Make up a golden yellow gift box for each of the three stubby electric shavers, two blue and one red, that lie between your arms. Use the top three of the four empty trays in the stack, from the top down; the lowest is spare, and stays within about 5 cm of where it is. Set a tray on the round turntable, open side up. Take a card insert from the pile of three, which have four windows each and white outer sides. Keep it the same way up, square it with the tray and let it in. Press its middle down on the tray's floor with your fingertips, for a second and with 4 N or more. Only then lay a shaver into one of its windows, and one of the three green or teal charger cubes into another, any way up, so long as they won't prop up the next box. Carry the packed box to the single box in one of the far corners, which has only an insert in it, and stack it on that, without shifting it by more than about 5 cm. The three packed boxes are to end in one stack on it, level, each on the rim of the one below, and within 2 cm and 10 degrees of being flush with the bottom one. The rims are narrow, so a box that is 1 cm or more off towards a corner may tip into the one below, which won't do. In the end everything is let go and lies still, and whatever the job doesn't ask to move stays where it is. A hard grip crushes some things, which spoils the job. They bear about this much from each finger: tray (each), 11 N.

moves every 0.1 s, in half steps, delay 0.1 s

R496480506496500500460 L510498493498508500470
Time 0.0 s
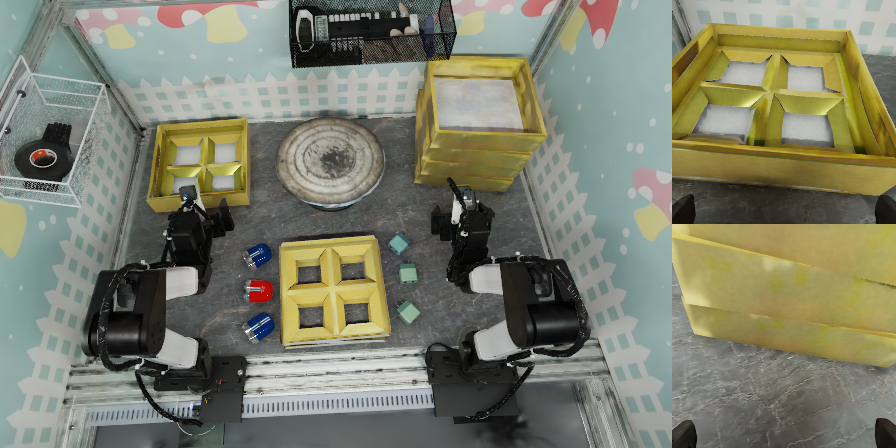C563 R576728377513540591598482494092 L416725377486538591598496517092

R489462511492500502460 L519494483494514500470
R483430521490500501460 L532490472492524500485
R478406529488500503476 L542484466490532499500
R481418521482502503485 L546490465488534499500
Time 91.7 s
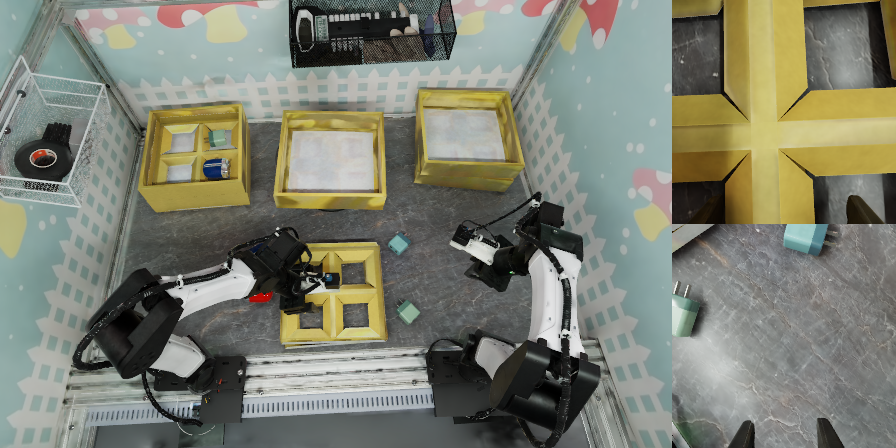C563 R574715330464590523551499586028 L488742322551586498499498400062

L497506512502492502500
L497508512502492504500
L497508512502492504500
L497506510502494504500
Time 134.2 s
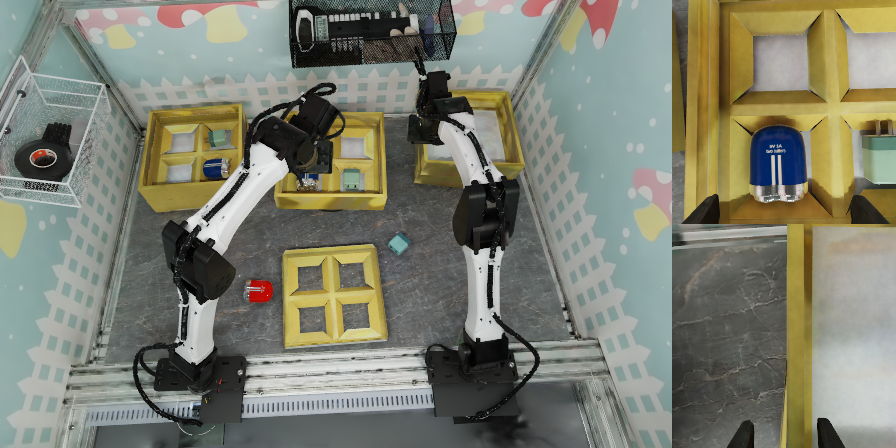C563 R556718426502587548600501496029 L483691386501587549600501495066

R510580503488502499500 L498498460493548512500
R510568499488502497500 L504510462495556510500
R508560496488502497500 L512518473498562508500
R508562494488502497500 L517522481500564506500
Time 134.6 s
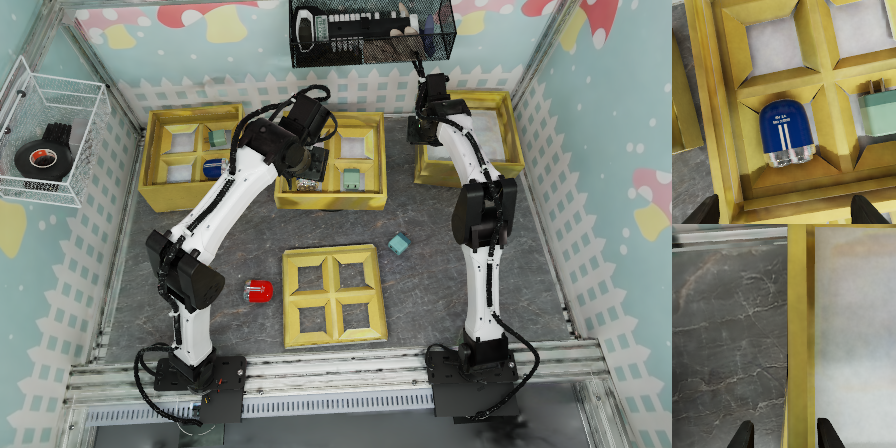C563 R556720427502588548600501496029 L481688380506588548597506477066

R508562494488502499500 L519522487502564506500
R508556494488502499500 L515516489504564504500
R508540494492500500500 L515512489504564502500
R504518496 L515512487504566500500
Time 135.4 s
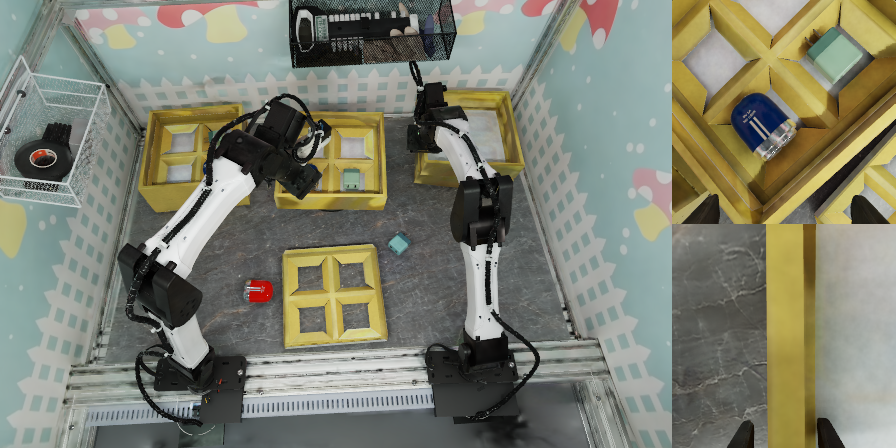C563 R558730427503590543600500495029 L482688375526587542569513429066

R498490500 L519520483504568498500
R498488500 L519520483504568496500
R498488500 L519522481504568496500
R498490500 L519522479502568496500
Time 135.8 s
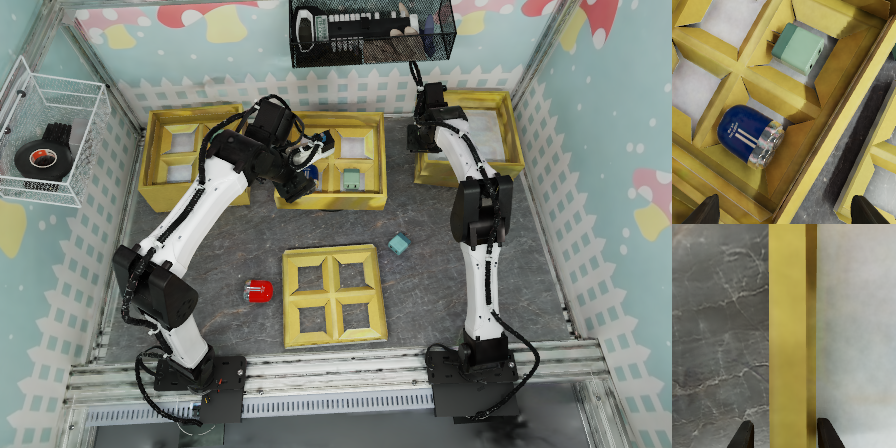C563 R558730427502590543600500495029 L482689374536586535546516413066

R498490500 L517522477502568494500
R498490500 L520528475500568494500
R498490500 L520536473498566494500
R498490500 L521542477494552496500
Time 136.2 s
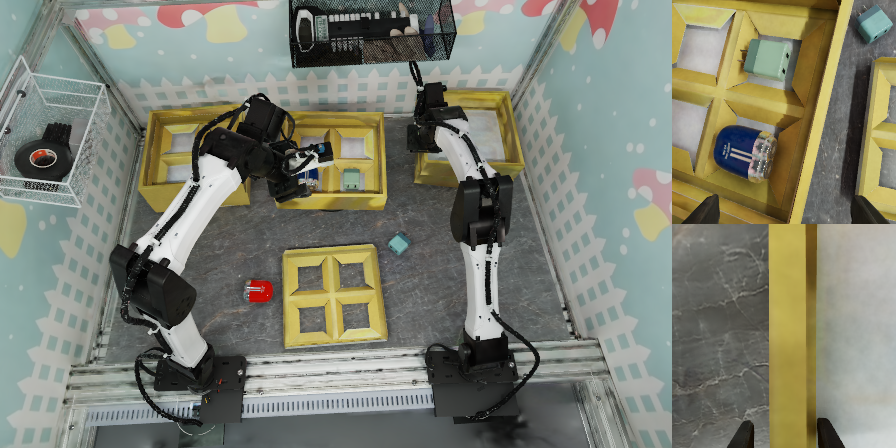C563 R558730427502590543600500495029 L483689372545585528519522404066

R498490500 L523548481490538495500
R498490500 L523552487488526495500
R500492500 L523554489486520495500
R500496498 L523556489486518495500
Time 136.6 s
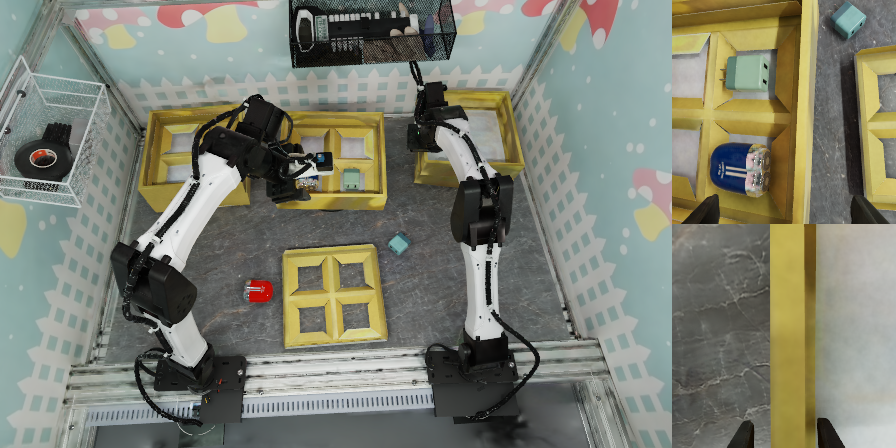C563 R558729427502590544600500495029 L484690370549584523504524403066

L521556491486516495500
L520550493486512495500
L518544495486510495500
R500504500 L518540495486508495500
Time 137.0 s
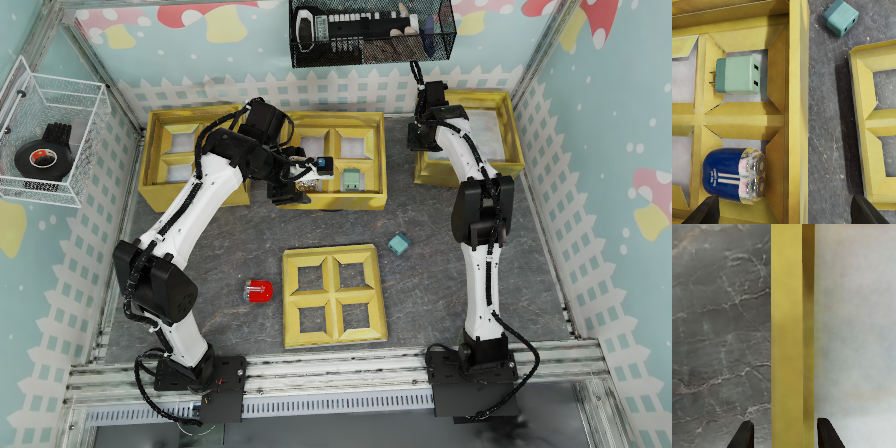C563 R558728427502590544600500495029 L485692370550584521500524403066

L518540495486508495500
L518538493486508495500
L514534495488506495500
L510522495492504496500
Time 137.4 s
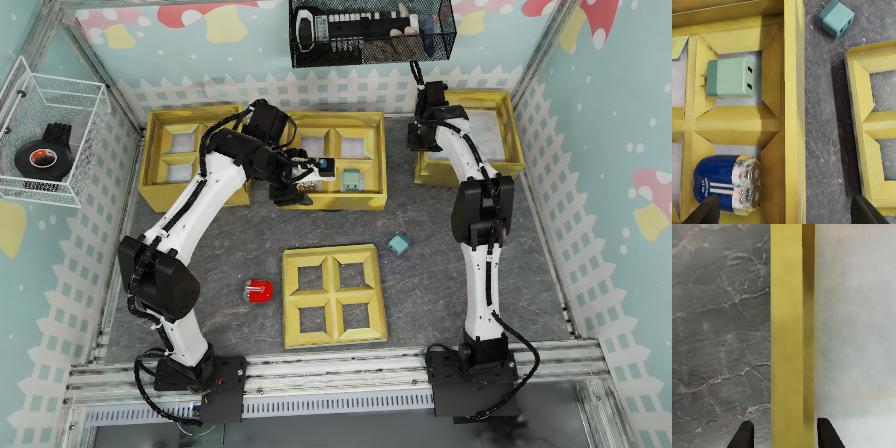C563 R558728427502590544600500495029 L486696370551585516499519402066

L506508496
L502498498
hold
hold
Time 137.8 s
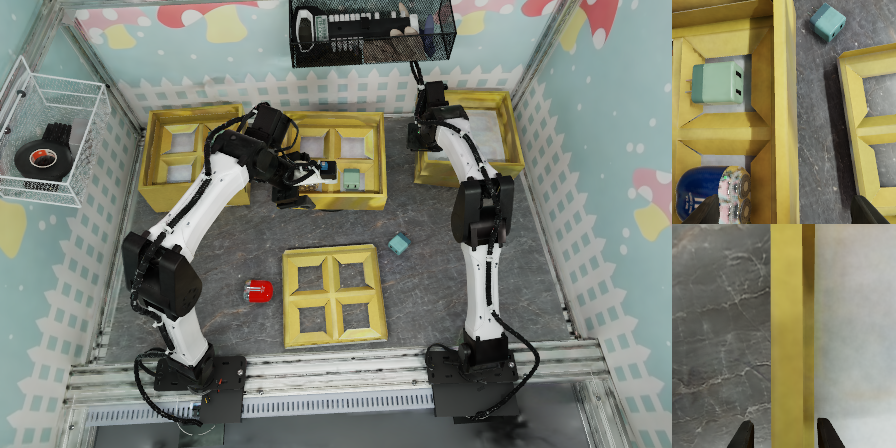C563 R558728427502590544600500495029 L487697369553584514498518402066

hold
hold
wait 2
L506512504502500502464
L511528509502500502464
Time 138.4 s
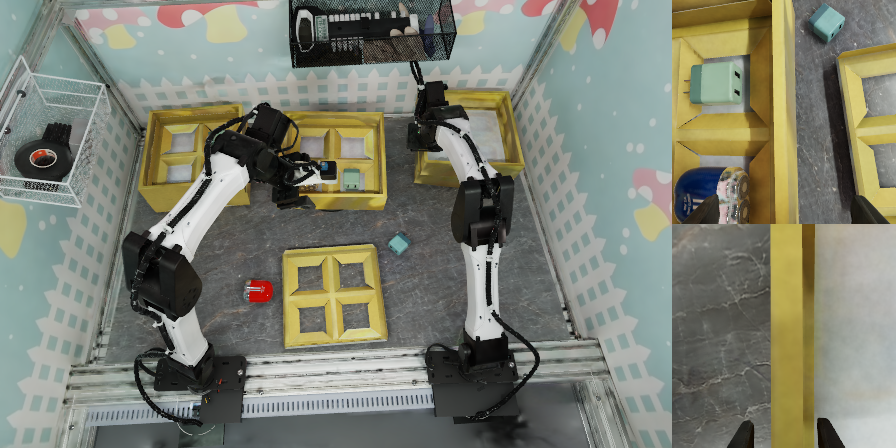C563 R558728427502590544600500495029 L487697369553584514498518402058

L517540511502500502481
L519546515
L523544515
R500504500 L523542513
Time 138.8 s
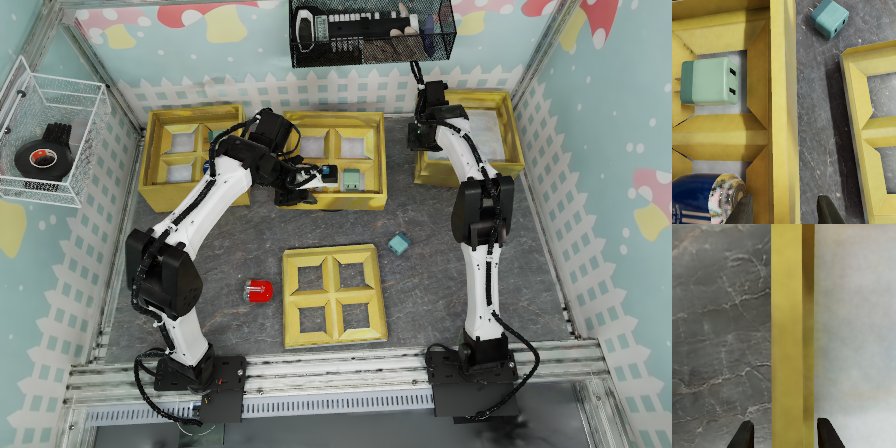C563 R558728427502590544600500495029 L489703370553584514497518402031

R500504498 L517530513
R500504500 L513526511
R500504500 L513526509
R500504500 L514530505
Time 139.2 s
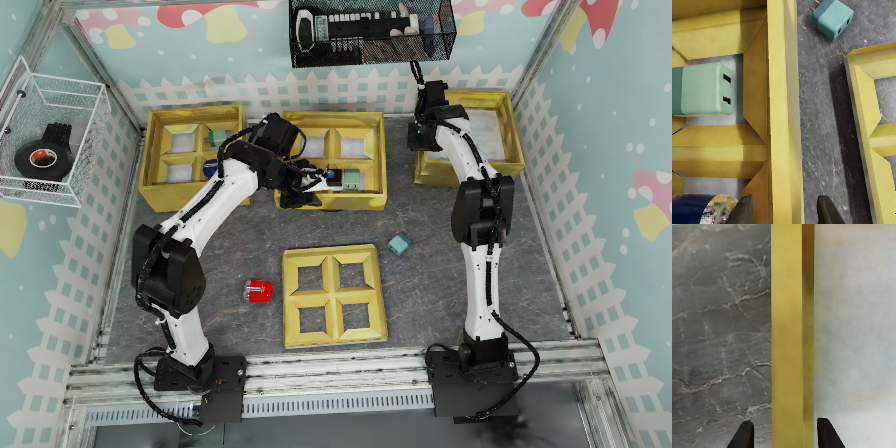C563 R558728427502590544600500495029 L490706371554583514496519402031

R500504500 L510526505498496504500
R500504500 L508524506500494504500
R500504500 L507526508500494504500
R500504500 L510528507500494504500
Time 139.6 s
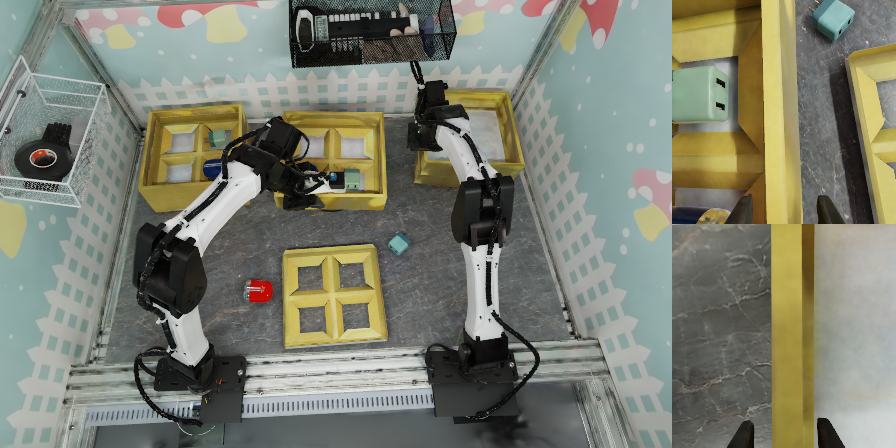C563 R558728427502590544600500495029 L492708371554583514496519402031

R500504500 L510526507500496504500
R500504500 L508522506500496504500
R500504498 L506518506498494504500
R500506498 L504514504498494504500
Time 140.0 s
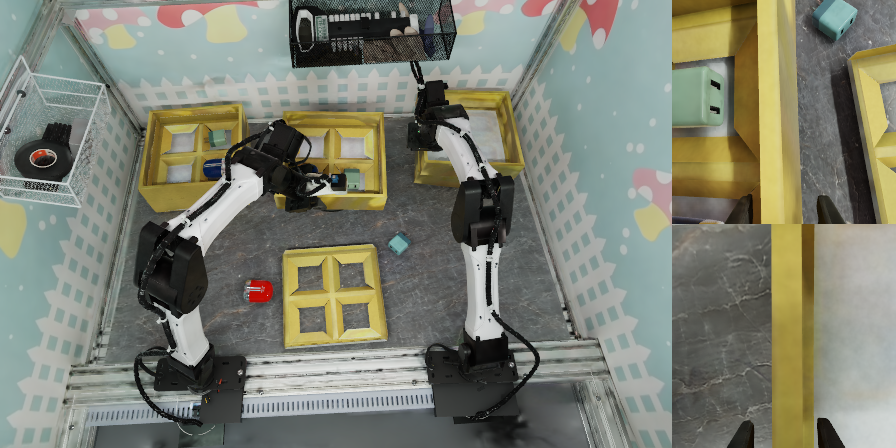C563 R558727427502590544600500495029 L493710371554583514496519402031

R500506498 L502514504498494506500
R500506498 L502514502498496506500
R500506498 L502514502498496506500
R500504498 L502512502
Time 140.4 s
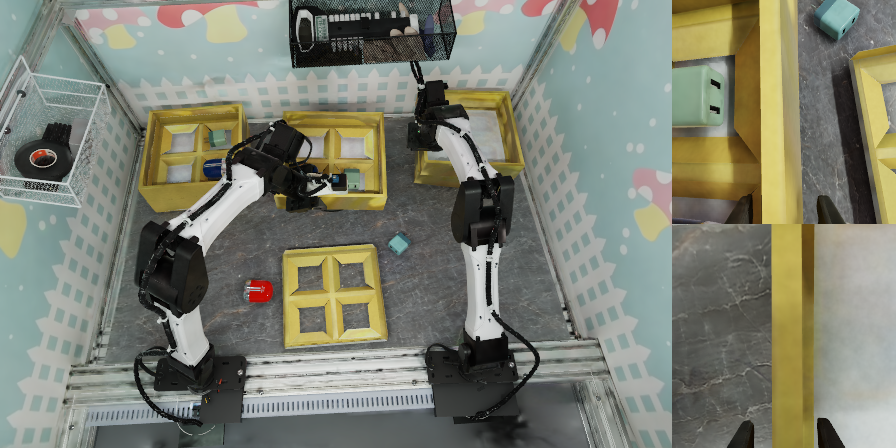C563 R558727427502590544600500495029 L493711371554583514497519402031

R500506498 L500504504
R500504500
R500504500 L500496502
L500494502
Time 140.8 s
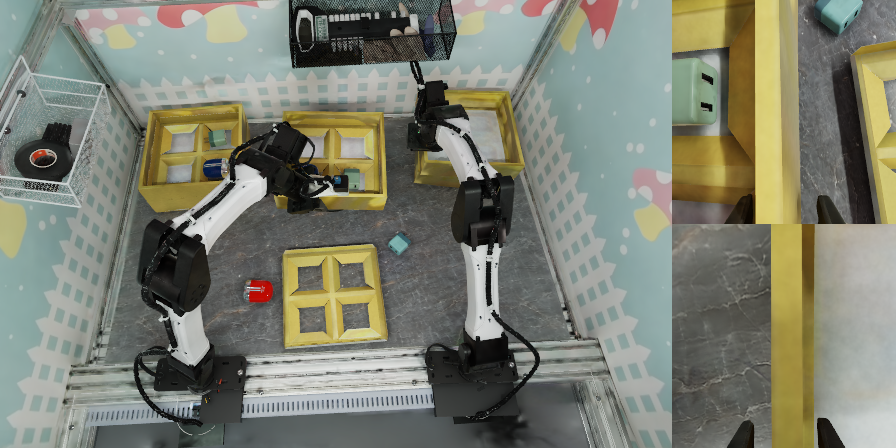C563 R558728427502590544600500495029 L493713371552584514498518402031

L502494502
L502494502
L502494500
L500496500
hold
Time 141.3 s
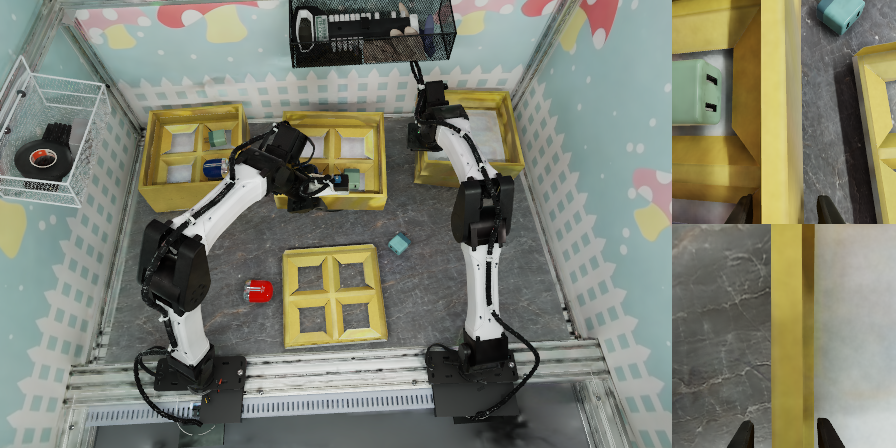C563 R558728427502590544600500495029 L493712372552584515498518402031

hold
hold
hold
hold
R500498500500500500480 L500498500500500500482
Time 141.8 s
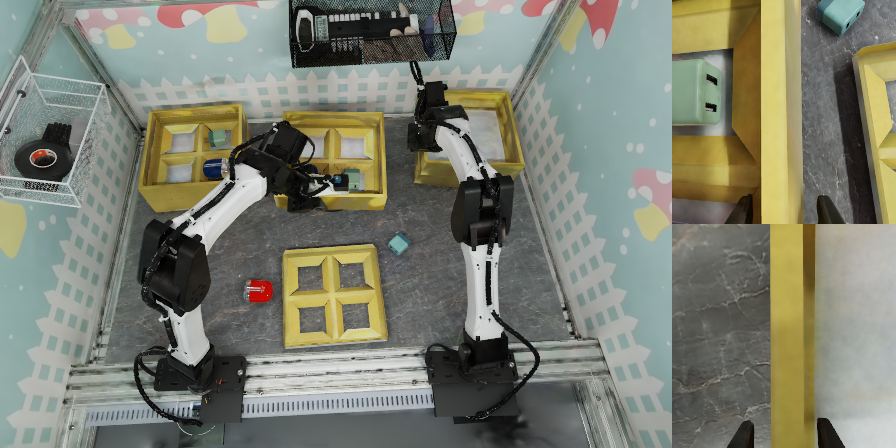C563 R558728427502590544600500495029 L493712372552584515498518402031

R500498500500502500480 L500500500500500498482
R500498500500500500490 L500500500502500498491
hold
hold
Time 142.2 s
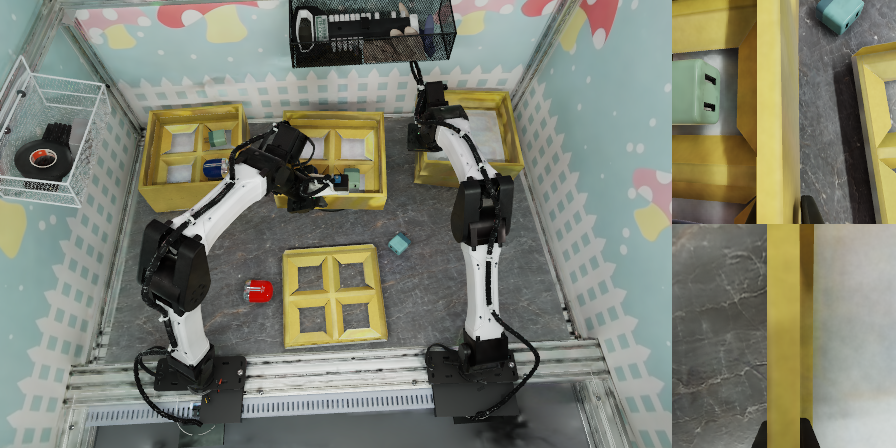C563 R558728427502590544600500495008 L493712372552584514498518402014

hold
hold
hold
hold
hold
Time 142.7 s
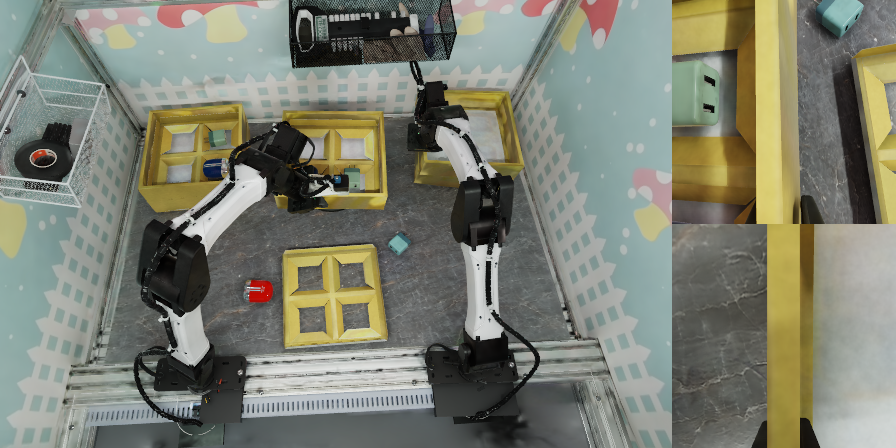C563 R558728427502590544600500495008 L493712371553584515498518402014

R500496500500500494500 L498498500504500502500
R500494500499502490500 L498498498508500502500
R500480498499502488500 L498496498512500501500
R502468494499502486500 L498492498514500503500
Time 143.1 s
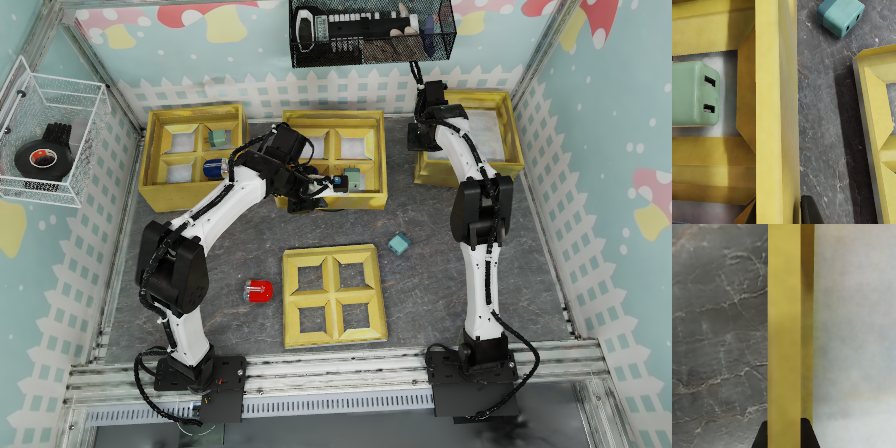C563 R558728427503590543600499495008 L493712371553583516498520402014

R501458486501502486500 L500486498514500503500
R503456484503502490500 L500480498512500503500
R505460482502502492500 L500476500510500503500
R507452484504502492500 L500474500510500501500
